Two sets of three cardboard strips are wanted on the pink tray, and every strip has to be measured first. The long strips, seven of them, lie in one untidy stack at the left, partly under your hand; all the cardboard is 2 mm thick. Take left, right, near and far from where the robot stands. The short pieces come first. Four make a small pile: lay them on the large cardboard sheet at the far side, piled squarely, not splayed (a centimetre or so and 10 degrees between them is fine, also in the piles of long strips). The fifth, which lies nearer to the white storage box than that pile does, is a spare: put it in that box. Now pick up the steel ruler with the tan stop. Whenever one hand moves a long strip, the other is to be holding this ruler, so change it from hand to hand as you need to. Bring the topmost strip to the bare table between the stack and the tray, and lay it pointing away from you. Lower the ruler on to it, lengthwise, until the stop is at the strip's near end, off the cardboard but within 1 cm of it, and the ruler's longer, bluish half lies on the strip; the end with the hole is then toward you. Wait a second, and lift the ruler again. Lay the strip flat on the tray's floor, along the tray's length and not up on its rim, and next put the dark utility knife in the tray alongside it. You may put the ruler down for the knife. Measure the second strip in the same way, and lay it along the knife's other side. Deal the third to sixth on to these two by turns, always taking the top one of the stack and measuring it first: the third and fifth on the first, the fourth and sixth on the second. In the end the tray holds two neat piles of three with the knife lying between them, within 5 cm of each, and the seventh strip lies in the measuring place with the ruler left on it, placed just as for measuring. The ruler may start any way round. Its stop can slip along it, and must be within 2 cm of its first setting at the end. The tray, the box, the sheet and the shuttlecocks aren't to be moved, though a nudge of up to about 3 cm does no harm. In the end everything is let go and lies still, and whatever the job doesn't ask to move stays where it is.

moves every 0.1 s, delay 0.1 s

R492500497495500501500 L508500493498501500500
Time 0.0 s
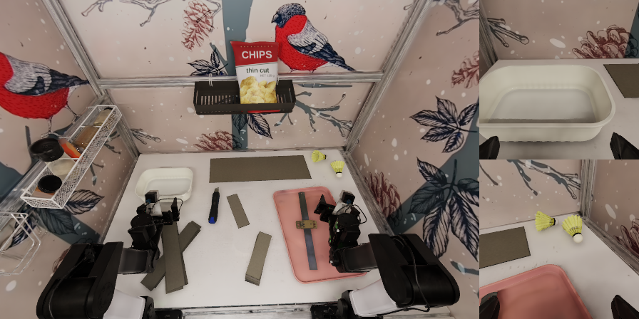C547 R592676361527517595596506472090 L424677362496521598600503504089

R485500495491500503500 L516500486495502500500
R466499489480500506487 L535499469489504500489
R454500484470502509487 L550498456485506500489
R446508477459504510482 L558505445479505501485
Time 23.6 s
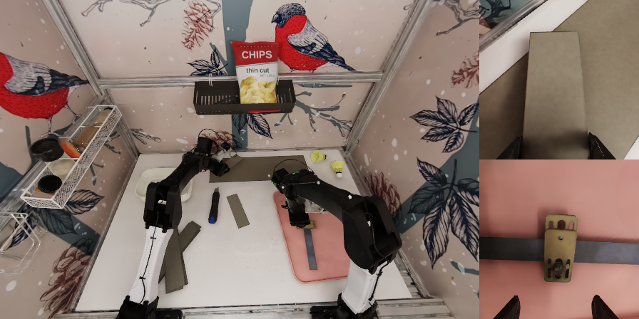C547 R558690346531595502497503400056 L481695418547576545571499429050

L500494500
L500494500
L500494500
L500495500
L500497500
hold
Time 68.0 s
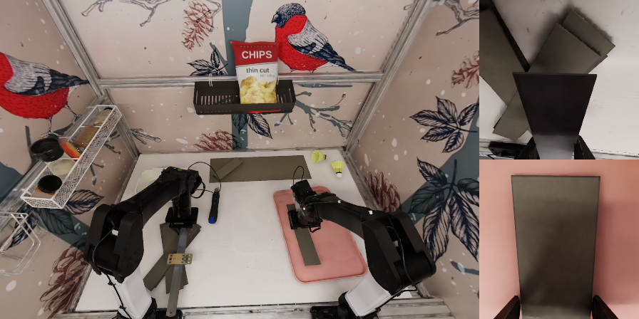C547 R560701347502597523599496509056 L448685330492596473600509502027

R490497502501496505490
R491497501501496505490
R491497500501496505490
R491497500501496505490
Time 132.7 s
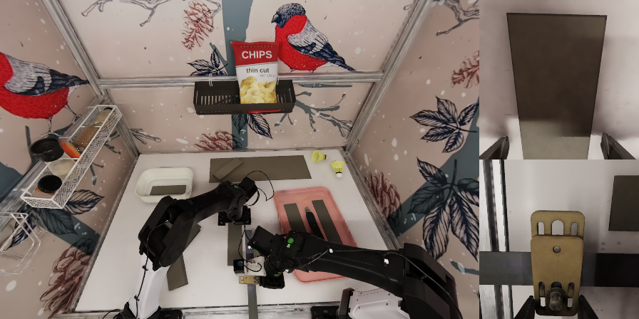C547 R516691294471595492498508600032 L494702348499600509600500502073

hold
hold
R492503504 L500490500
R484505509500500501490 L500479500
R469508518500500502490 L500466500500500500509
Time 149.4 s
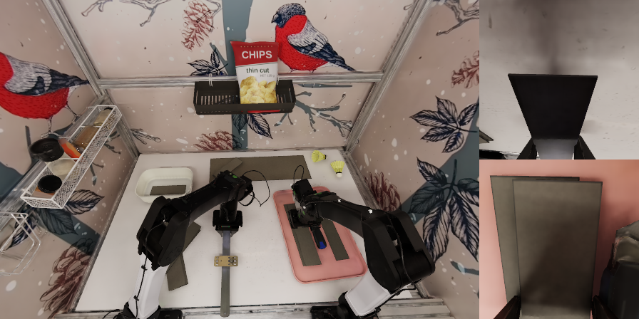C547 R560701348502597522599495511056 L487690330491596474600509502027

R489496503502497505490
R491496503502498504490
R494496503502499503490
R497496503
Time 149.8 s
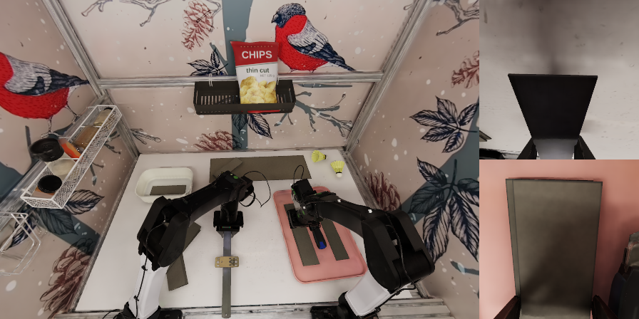C547 R558701348498597522599500513056 L487690329492596473600509502027

R499496502
R500497501
R501497501
R501497501
R501497501
R501497501
R501497501
R500497501
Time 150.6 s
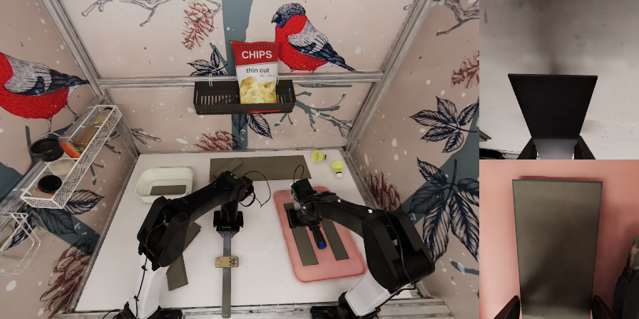C547 R557701348497597523599500513056 L487690329492596473600509502027

hold
hold
hold
hold
R500500500500500500514
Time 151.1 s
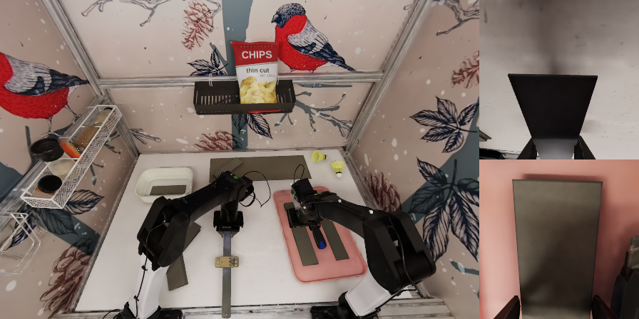C547 R557700348496597524599500513056 L487690329492596473600509502027

R500500500500500500512
R500500500500500500508
hold
hold
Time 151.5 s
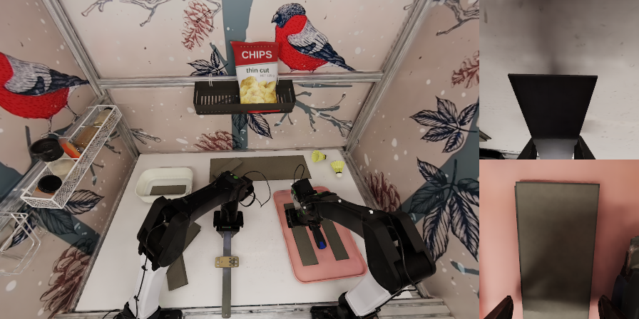C547 R557700348496597524599500513067 L487690329492596473600509502027

hold
R500490500
R500481500
R494463494500495499500
R488449490500491499500
R474460474499476498500
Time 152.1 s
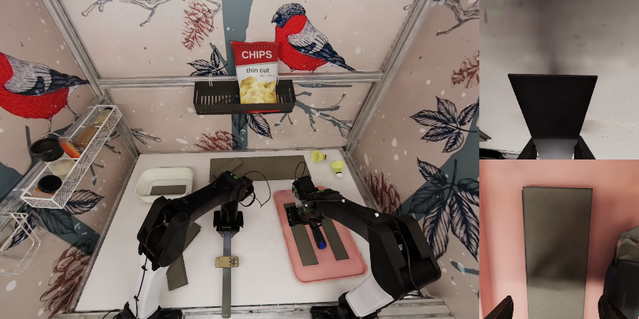C547 R556692348495597526599501515067 L487690329492596473600509502027

R463478459496462496500
R457499446494453494500
R455509442493449493500
R455511442494448493495
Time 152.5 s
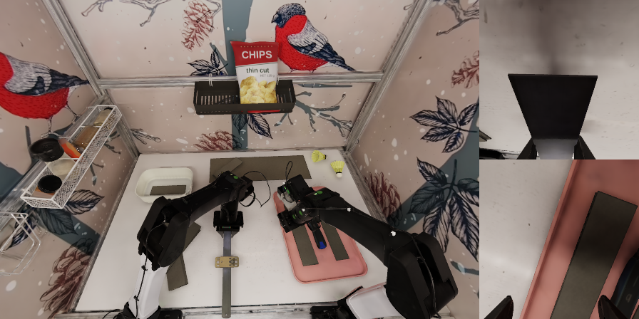C547 R544685339489596524587497548067 L487690329492596473600509502027

R454508445495448494495
R453506447496448495500
R454506447496449495500
R458507452496452495500
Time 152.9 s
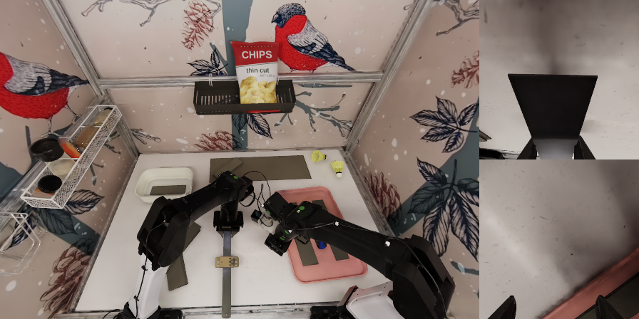C547 R527686320483598513543495590063 L487690329492596473600509502027

R460507458496455495500
R463507470497466496500
R464506477497475497500
R463507485497486498500
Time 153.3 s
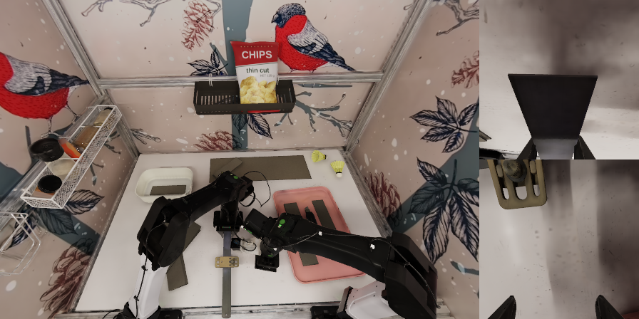C547 R515687309483598506505495600063 L487690329492596473600509502027

R461508490497492498500
R464508493497497498500
R468508495497499498500
R476507496497501499500
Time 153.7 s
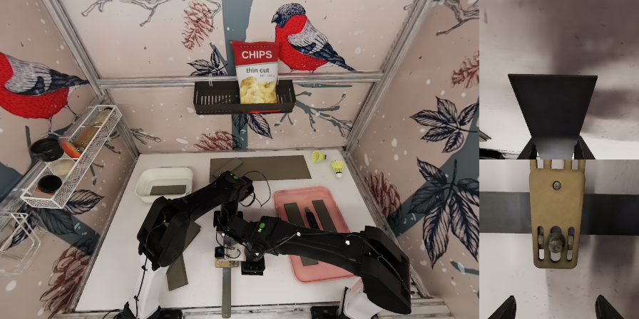C547 R503688307483598504497495600063 L487690329492596473600509502027

R481506497498501498500
R485506497498501498500
R485506497498501498500
R491507497498501497500
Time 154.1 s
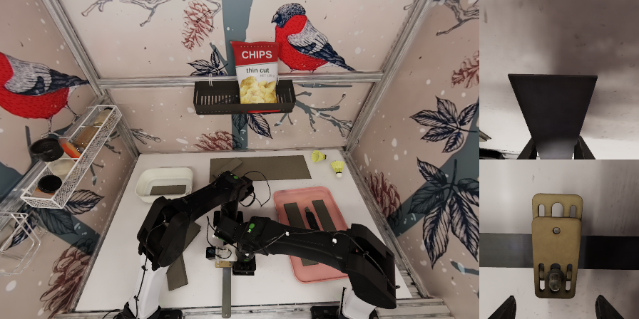C547 R498688307482598504497495600063 L487690329492596473600509502027

R496507497498501497500
R499507497498501497500
R499507497498501497500
R499507497498501497500
R499507497498501497500
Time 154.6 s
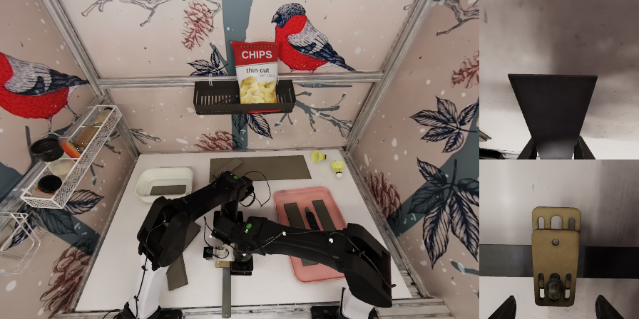C547 R496689307482598504498495600063 L487690329492596473600509502027

R500506497498501497500
R500503497
hold
hold
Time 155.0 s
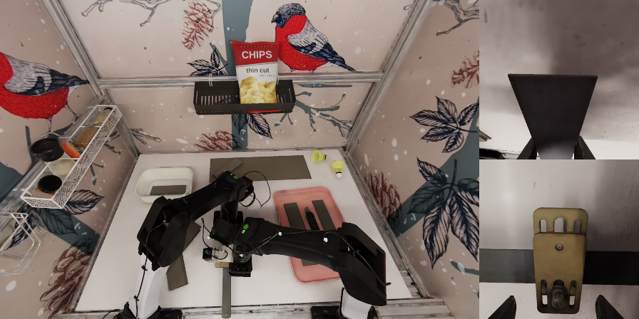C547 R496690306485599503498497600063 L487690329492596473600509502027

hold
hold
hold
R500501500500500500485
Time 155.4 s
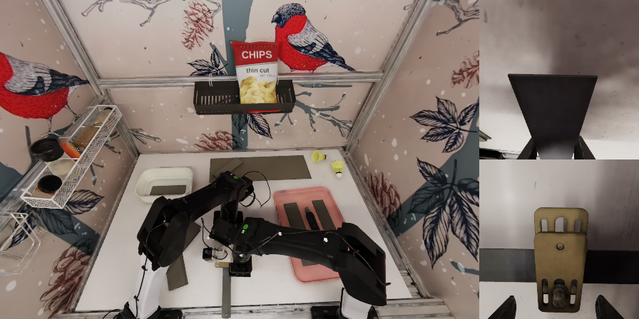C547 R496690306485599503499497600063 L487690329492596473600509502027

R500501500500500500485
R500500500500500500492
hold
hold
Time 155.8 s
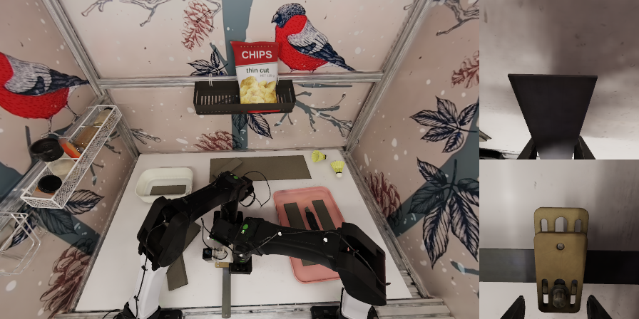C547 R496690306485599502499497600048 L487690329492596473600509502027

hold
R499500500500500500470
R500500500500500500470
R500500500500500500484
R500500500500500500487
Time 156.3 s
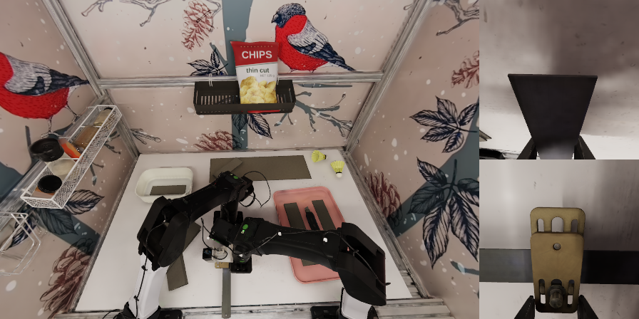C547 R496690306485599503499497600032 L487690329492596473600509502027

R500500500500500501487
R500500500500500500487
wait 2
L500500501500500500524
L500500500500500500524
L500500500500500500516
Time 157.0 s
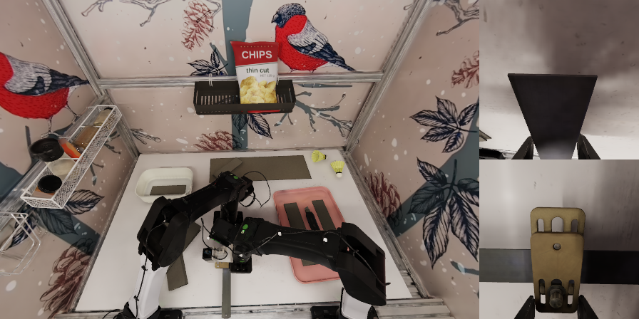C547 R496690306485599503499497600032 L487690329491596473600509502049

hold
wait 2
L501493502500500500505
L500486504500500500505
L501480506501500500507
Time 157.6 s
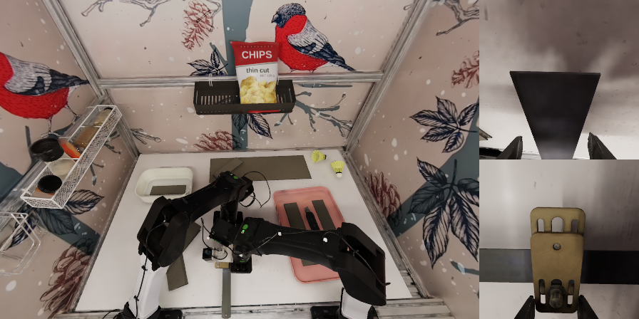C547 R496690306485599503499497600032 L487690329491596473599510502052

L501478507
R503500498499500501490 L483485504504507498506
R507501496499500502490 L463492502507513496500
R517502490497500505490 L441500501513521494500
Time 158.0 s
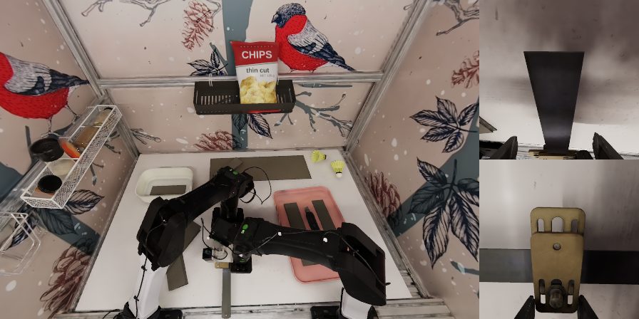C547 R497690306485599502499497600032 L485686329491596472600509499060

R525500485496500508490 L433500508520526490500
R530494482495500512490 L434502515525531487505
R528490483495500515490 L438507520527534486505
R526492485495500516490 L446509522526533487500
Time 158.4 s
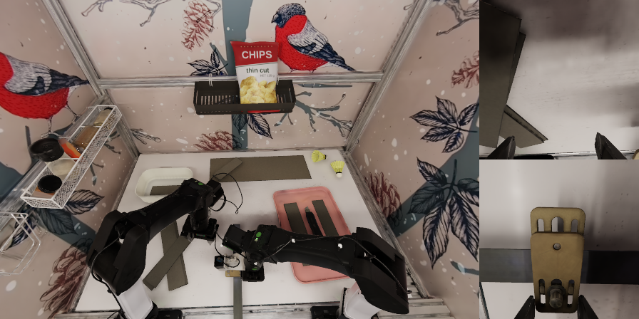C547 R507693300484599497499503600032 L461688323494598482598503481064

R524494484495499515490 L453509522525532489500
R516495488496499513490 L469510524522527492500
R509494492497498511490 L481512523518522494500
R500494497499498509490 L494516522514516496500
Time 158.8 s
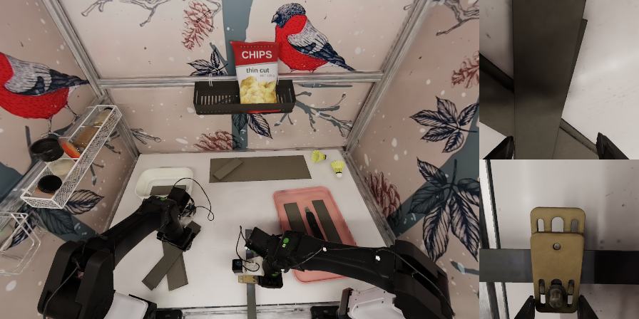C547 R517693295474596492500508600032 L444693323501600497591498459065

R497495499500498507490 L500518520511510497500
R497496500500498506490 L503514519510506497500
R497496500500499505490 L504511517508503498500
R498496500500499504490 L503508516507502498500
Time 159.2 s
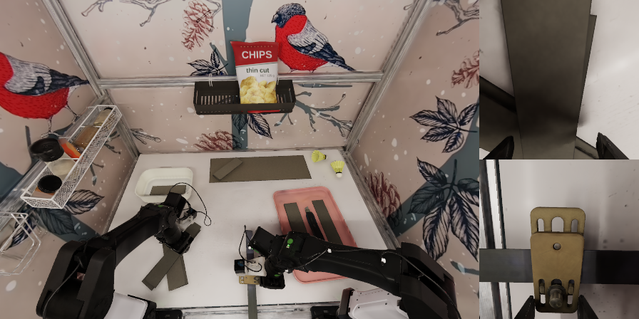C547 R517692294471595491499509600032 L442700325502600502586499449065

R499496501501499504490 L503506514506501498500
R499496501501499504490 L503506512506501498500
R499497501 L502506511505500498500
L502504510505500498500
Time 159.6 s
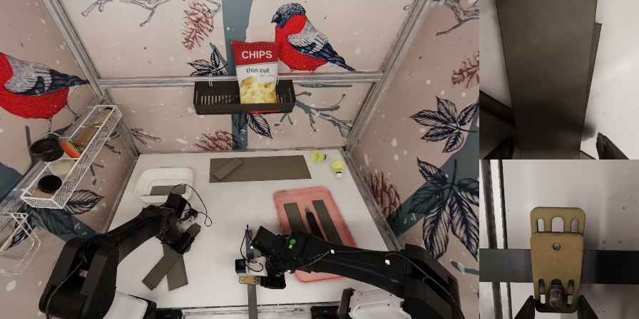C547 R517692294469595491499508600032 L443701326502600504586500449065

L502502510505500498500
L502502510505500498500
L502502510505500498500
L502502510505500498500
L502502510505500498500
L502502510504500498500
L502502510504500498500
L502501510505500498500
L502501510505500498500
L502501510505500498474
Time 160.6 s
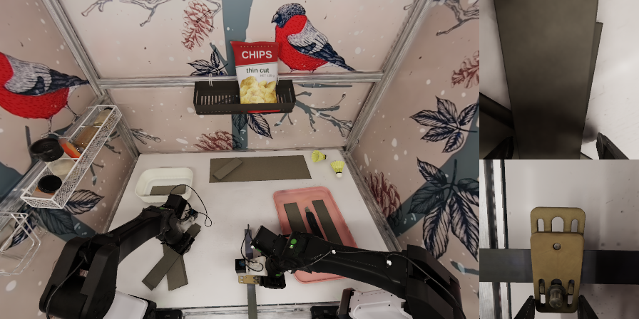C547 R516691294468594491498508600032 L443702326503600504586500449065

L502501510504500498474
L504501508504501497486
L505501507503501497491
L505501507503501497491
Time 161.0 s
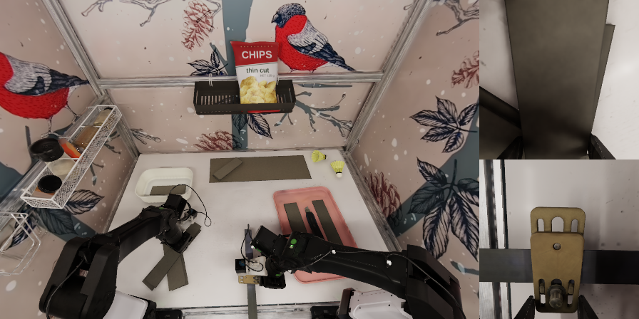C547 R516691294468594491498508600032 L442702327501600506586502449050

L505501507503501497490
L505490507503501497490
L505480507503501497490
L521466513503496497490
L536452520503491497490
L558459528503482499490
L570476529501474500490
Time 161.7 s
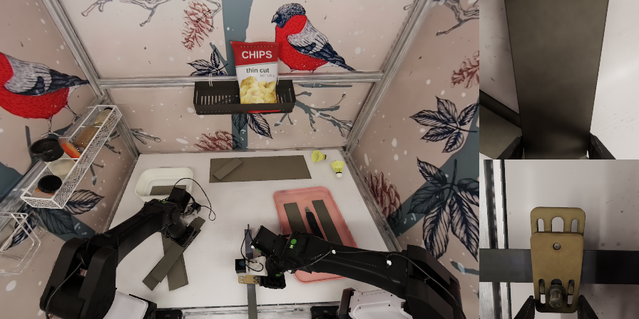C547 R516691294468594491498508600032 L450694331505599509587500451050

L572496525497469501490
L567500525497465503490
L557496527500466503490
L550492527502469503490
